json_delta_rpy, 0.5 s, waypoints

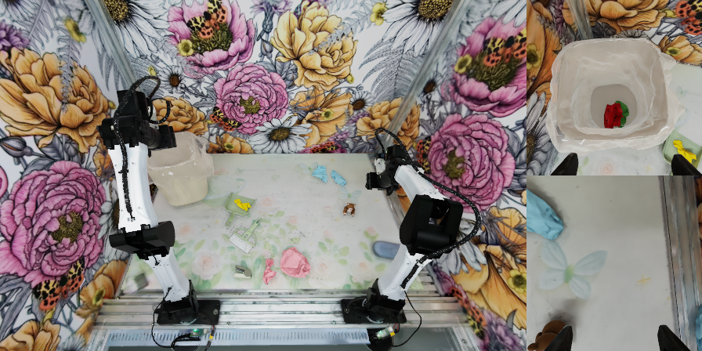R 439 -417 131, 40 -11 -91, -13 -99 7, 63. L 420 386 402, 67 14 -73, 22 -97 2, 70. Camera -128 56 880, 64 0 -77, 0 -100 -1

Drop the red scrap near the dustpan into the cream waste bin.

{"right": {"position": {"x": 0.0, "y": 0.1, "z": -0.3}, "rotation": {"roll": 0.1, "pitch": 0.1, "yaw": 0.0}, "grip": 0.68}, "left": {"position": {"x": 3.1, "y": 0.7, "z": -4.6}, "rotation": {"roll": 0.0, "pitch": 0.8, "yaw": -0.4}, "grip": 0.75}}
